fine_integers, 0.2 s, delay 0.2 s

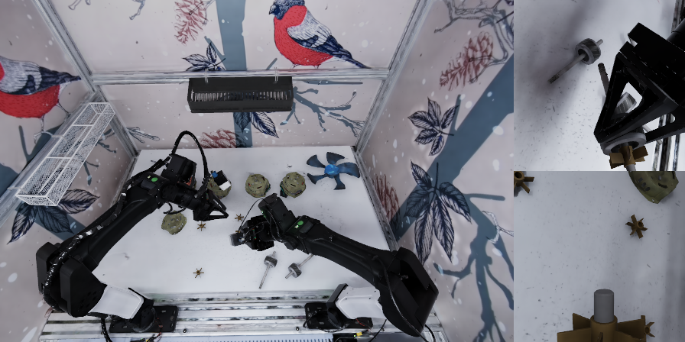R 214 -15 151, 23 69 -68, 86 19 48, 44. L 252 50 236, -1 -76 -65, -90 -28 34, 32. Camera -121 -56 880, 64 0 -77, -2 -100 -1
21445,-1506,15060,-14991,-22488,-11299,4379,25222,4975,23612,19884,-12513,5550,3248

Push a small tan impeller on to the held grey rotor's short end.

21752,-2169,13231,-14593,-27592,-9061,0,24348,6390,26135,18262,-15115,3904,3157
